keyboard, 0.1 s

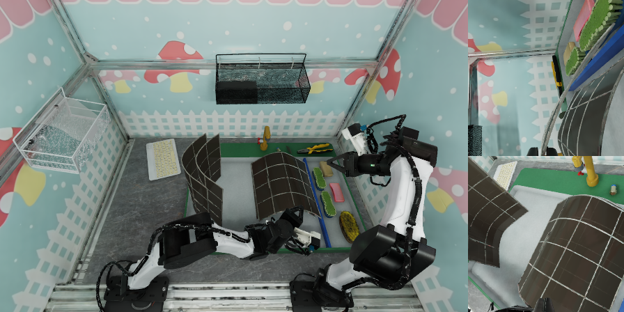R 316 549 433, -63 59 51, 78 43 47, 0. L 248 735 363, 67 14 72, -15 99 -5, 4. Camera 878, 1 77 64, 100 -2 0

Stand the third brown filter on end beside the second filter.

L> a9 r16 w3 k2 q2 l2 x4
